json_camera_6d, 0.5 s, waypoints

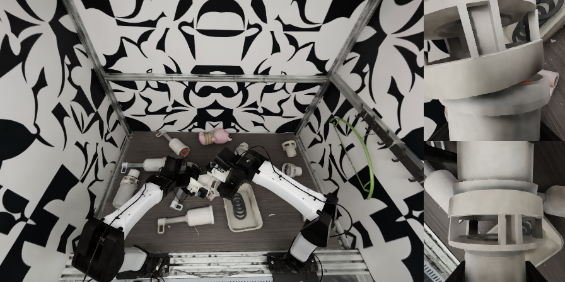R 59 202 743, -21 55 81, 55 -61 56, 51. L -43 177 810, 71 15 69, -35 92 16, 71. Camera 900, 4 -65 -76
{"right": {"position": [0.059, 0.202, 0.743], "rotation": [-0.805, -0.567, 0.174, 0.553, -0.614, 0.563], "gripper": 0.051}, "left": {"position": [-0.043, 0.177, 0.810], "rotation": [0.612, 0.356, -0.707, -0.354, 0.922, 0.158], "gripper": 0.071}}

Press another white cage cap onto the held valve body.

{"right": {"position": [0.058, 0.210, 0.754], "rotation": [-0.803, -0.570, 0.172, 0.556, -0.614, 0.560], "gripper": 0.038}, "left": {"position": [-0.043, 0.175, 0.808], "rotation": [0.617, 0.362, -0.699, -0.345, 0.923, 0.172], "gripper": 0.057}}
